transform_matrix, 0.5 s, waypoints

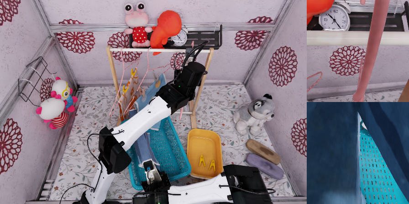R 139 58 132, 91 10 -40, 20 -96 21, 5. L 454 -91 407, 96 -20 -17, -19 -98 6, 4. Camera -130 61 886, 64 -1 -77, -2 -100 -1
right matrix: 0.360 0.199 0.911 0.139 0.270 -0.957 0.102 0.058 0.893 0.210 -0.399 0.132; gripper: 0.005
left matrix: 0.182 -0.190 0.965 0.454 0.026 -0.980 -0.198 -0.091 0.983 0.061 -0.174 0.407; gripper: 0.004

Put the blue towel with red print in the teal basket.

right matrix: 0.359 0.196 0.913 0.139 0.262 -0.959 0.103 0.059 0.896 0.202 -0.396 0.132; gripper: 0.000
left matrix: 0.193 -0.119 0.974 0.486 0.012 -0.992 -0.124 -0.092 0.981 0.036 -0.190 0.377; gripper: 0.000
